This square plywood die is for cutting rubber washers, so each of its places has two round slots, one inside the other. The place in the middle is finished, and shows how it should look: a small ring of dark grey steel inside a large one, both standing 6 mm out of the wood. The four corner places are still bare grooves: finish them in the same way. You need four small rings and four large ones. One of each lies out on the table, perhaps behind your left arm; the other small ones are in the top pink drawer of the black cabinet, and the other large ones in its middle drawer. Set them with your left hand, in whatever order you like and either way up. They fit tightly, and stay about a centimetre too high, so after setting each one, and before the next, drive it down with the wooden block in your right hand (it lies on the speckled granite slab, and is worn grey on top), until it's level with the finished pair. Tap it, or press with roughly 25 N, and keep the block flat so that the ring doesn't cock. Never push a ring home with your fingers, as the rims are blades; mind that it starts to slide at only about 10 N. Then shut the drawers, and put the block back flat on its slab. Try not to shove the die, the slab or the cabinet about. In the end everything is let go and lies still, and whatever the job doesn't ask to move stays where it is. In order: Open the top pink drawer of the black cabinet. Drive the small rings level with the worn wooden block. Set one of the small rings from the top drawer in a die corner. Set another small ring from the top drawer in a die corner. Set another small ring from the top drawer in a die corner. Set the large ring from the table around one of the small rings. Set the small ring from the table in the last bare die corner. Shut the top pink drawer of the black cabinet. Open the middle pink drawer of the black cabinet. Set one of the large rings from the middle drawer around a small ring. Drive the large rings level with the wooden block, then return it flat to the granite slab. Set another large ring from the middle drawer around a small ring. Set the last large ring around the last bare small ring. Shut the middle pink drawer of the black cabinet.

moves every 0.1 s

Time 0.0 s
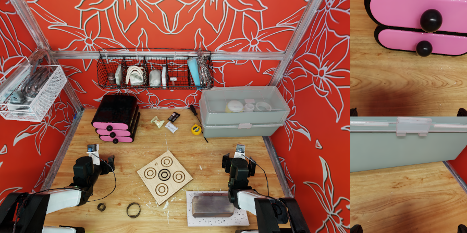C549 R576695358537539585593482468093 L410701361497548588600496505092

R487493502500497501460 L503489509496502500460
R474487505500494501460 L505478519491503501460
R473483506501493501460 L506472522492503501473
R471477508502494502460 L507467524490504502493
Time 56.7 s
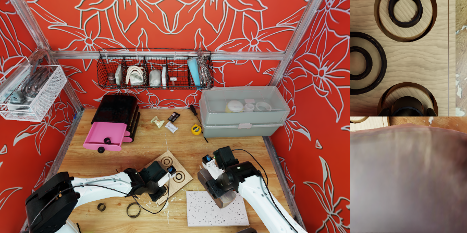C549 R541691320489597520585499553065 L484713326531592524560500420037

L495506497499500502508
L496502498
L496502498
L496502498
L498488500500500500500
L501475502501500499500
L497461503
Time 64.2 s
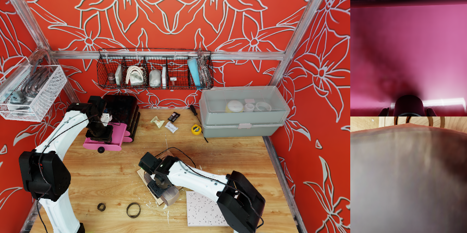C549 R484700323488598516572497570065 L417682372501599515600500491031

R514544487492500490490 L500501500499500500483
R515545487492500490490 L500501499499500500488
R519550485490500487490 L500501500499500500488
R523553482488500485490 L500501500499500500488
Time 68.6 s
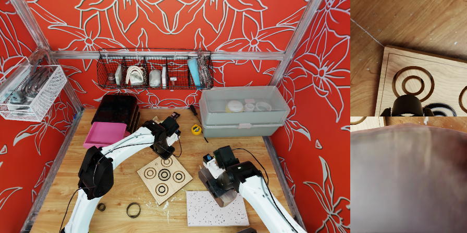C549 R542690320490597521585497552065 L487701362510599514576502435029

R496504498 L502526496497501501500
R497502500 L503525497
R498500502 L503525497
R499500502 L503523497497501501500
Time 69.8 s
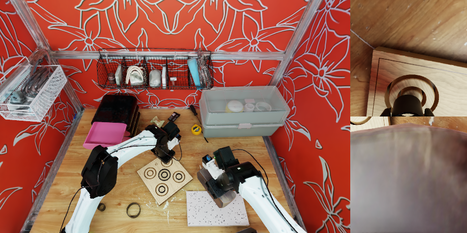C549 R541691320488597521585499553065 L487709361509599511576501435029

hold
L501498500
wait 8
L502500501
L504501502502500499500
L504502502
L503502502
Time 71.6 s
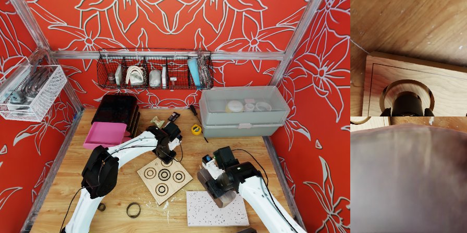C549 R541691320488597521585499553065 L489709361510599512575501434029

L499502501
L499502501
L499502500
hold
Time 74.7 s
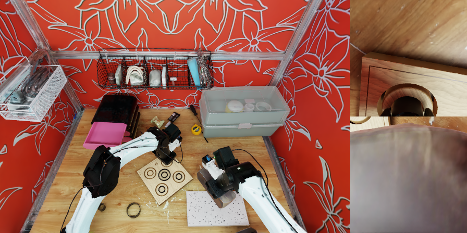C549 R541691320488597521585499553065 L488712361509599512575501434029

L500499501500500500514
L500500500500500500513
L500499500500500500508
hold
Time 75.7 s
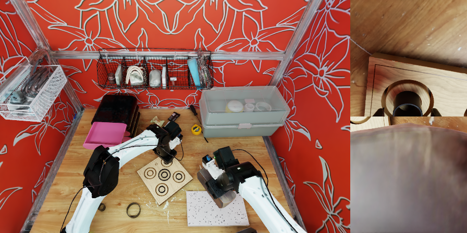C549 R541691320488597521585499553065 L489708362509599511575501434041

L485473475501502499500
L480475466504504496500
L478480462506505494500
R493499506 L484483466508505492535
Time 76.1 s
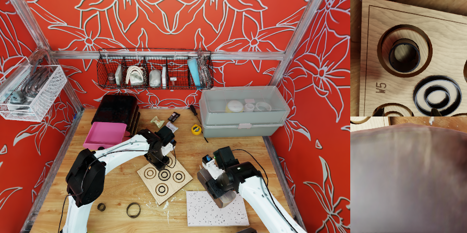C549 R541691320488597521585499553065 L479705350507599509574501433050

R486498511500499500490 L489487470509506491535
R480497515500498500490 L490491471509506491518
R470490525503497500490 L489492470509506491500
R464484534506497501490 L489491469509506490500
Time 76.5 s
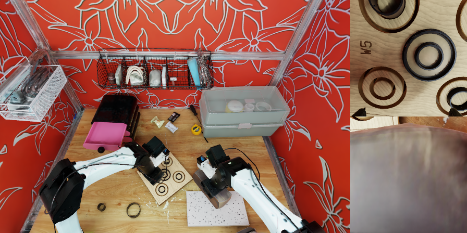C549 R536694321490599513583501556065 L472705338512598513572500430076

R461481539508498502490 L489491470509506490500
R460483540508498502490 L489491469509507490500
R462484537506499501490 L488493469509507491500
R463486534505498500490 L487494468508506491500
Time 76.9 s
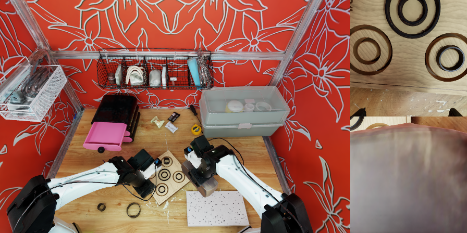C549 R524692331489598515580500560065 L466704326518597517568500427076

R462485533505498500490 L487495468508506492500
R462485532505498500490 L486496467508506492500
R462484532505498501490 L486497467507506492500
R463484531504498500490 L486498470507505492500
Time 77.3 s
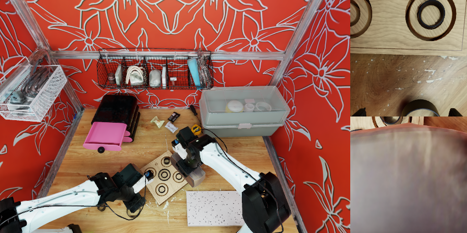C549 R511691341488598515577500563065 L459704314525595520564500423076

R464484529504498500490 L487499473506504493500
R465484527503497499490 L488500475506504493500
R465483526503497499490 L492505482504502495500
R466483524503497499490 L495510489503501496500
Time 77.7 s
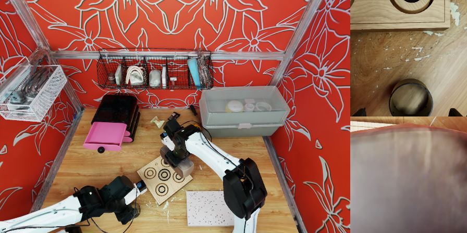C549 R500691351487598515575499566065 L455704306530593522560500420076

R470483521503498499490 L498512495502500498500
R478483515503498499490 L500510498502500497500
R483484511 L503504501503500497500
R487485509502499499490 L503501502503499496500
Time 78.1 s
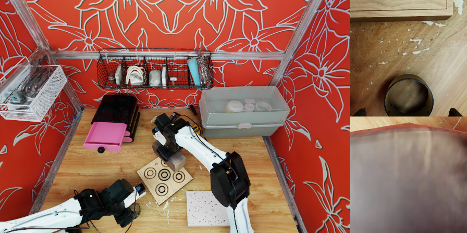C549 R492690357487598515573499568065 L454707305530593522560500420076

R488485508 L503500502503499497500
R488485508503499500490 L502500501503500497500
R491485505503499500490 L502500501503500497500
R493486502504499500490 L501501501503500497500
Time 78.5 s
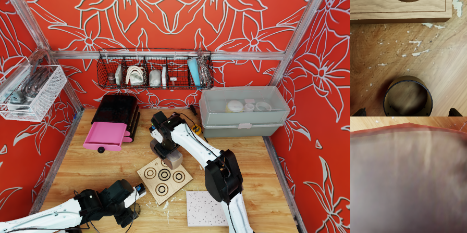C549 R489691360488598514573499569065 L454707305531593522560499420076

R495489501504499500490 L501500501502500498500
R496491501504499500490 L502499502
R496494502504499500490 L502498502
R495495502504500500490
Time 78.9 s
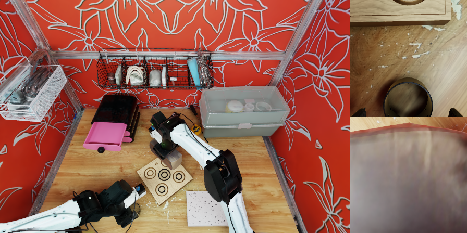C549 R488691360488598514572499569065 L455707305532592524560500420076

R496495502504500500490
R496494502504500500490
R497493501503500500490
R498492501503500500490
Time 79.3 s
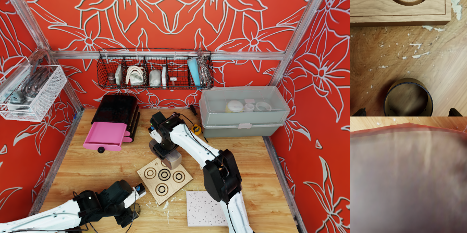C549 R488692360488598514572499569065 L455707305532592524560500420076

R498492500503500500490
R498491500503500500490
R498491501503500500490
R498491501
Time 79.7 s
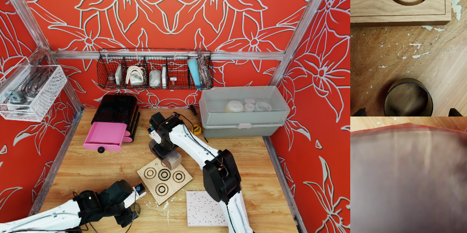C549 R487692360488598514572499570065 L455707305532592524560500420076

R499491501
R500491502
R500492502
R500492502
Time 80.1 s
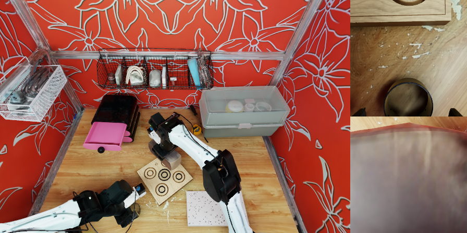C549 R487692359489598515572498569065 L455707305532592524560500420076

R500492502
R499492502
R499492502 L499506500
R500493501 L498511499
R500495500 L497514499
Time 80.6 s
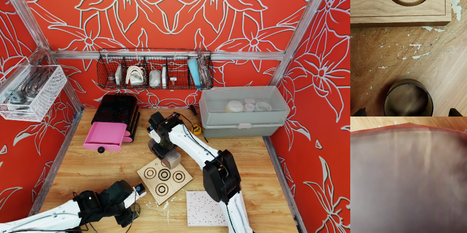C549 R487691360488598516572498569065 L455708305532592524560500420076

R501497499 L497517499
R501497499 L498515500
R501497499 L500514501
R501497499 L500514500
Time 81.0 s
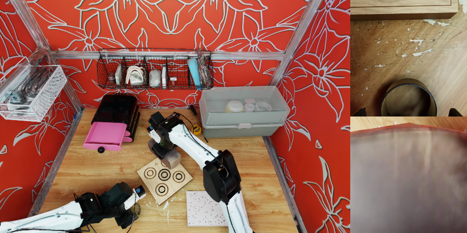C549 R487691360488598516572498569065 L454712305532592524560500420076

R501498499 L500514500
L499514500
L499511500
R501502500 L500508500
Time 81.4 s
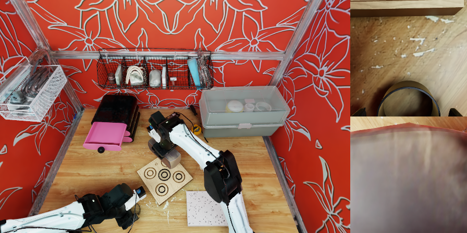C549 R487690360487598517572498569065 L454714305532592524560500420076

R501503500 L500506500
R501503499 L499505500
R500503499 L498505499
R500503499 L498506499
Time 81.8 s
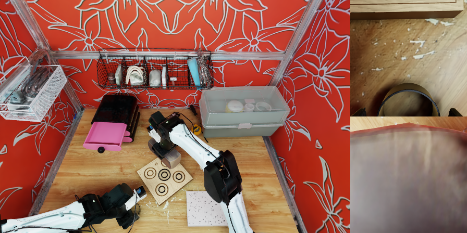C549 R487690360487598516572498569065 L455714305533591524560500420076

R500503500 L498505498
R500503500 L498504499
R500502500
R500502500
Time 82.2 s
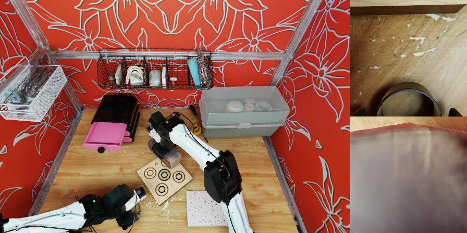C549 R487690360487598516572498569065 L454715305532592524560500420076

R500502500
R500502500
R500502500
R500502500
R500502500
R500517500
R500532500
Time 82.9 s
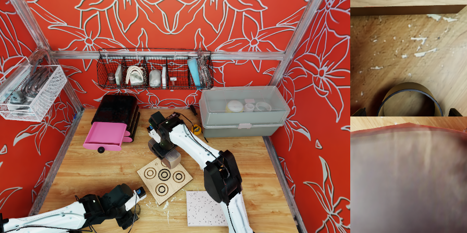C549 R487692360488598516572498569065 L454715305532592524560500420076

R500545500
R499536501
R501532499499500499490
R503533496496500497490
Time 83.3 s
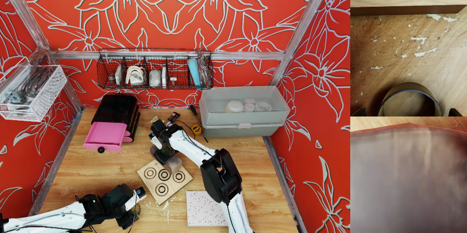C549 R488702358489598514572498569065 L454715305532592524560500420076

R509544489492500493490
R509540489492500493490
R512546486489500491490
R515553483486500488490
R515553482488500490490
R516553481489500491490
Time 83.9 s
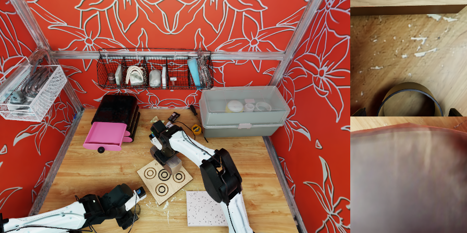C549 R488703358489598515572498569065 L454715305532592524560500420076

R511540487493500494490
R505527493496500497490
R503523495496499497490
R500510500498500498490
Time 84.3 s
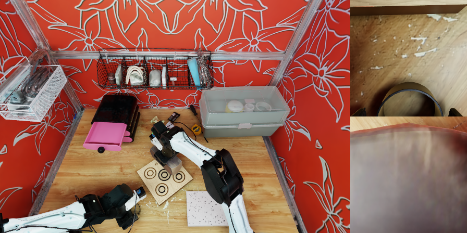C549 R488703358488598516572498569065 L454715305532592524560500420076

R497496504500500500490
R496490506501500500490
R496476505 L500500499500500500468
R496464505 L500500499500500500468
R497470504 L500500500500500500484
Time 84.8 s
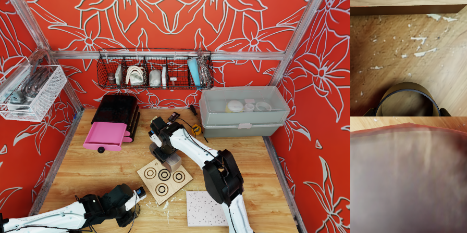C549 R487695359487598517572498569065 L454715305532592524560500420057

R510478494500501500490 L500500499500500500488
R524486483498502499490 L500500499500500500488
R531488476498503498490 L500500499500500500488
R535487474499504499490 L501488500500500500506
